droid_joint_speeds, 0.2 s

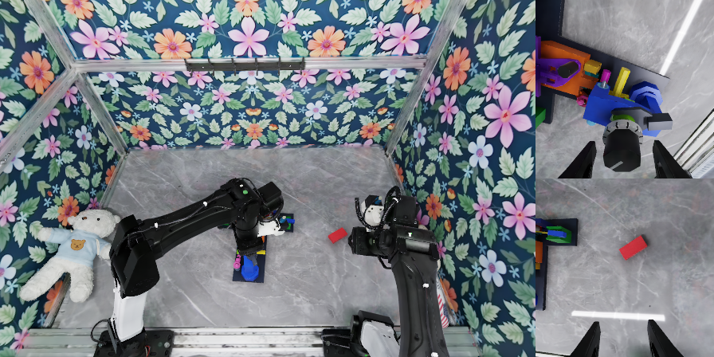R joints -13 54 54 -64 -17 -6, 218 -305 180, 45 18 -88, 0 -98 -20, 42. L joints -53 116 105 -80 0 20, 233 -2 128, -1 2 -100, -96 -29 0, 52. Camera -119 -67 883, 62 1 -78, 0 -100 -1

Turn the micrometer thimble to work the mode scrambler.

[0.00, 0.00, 0.00, 0.00, 0.00, 0.00, 0.54, 0.00, -0.01, -0.02, 0.02, 0.02, -1.97, 0.44]
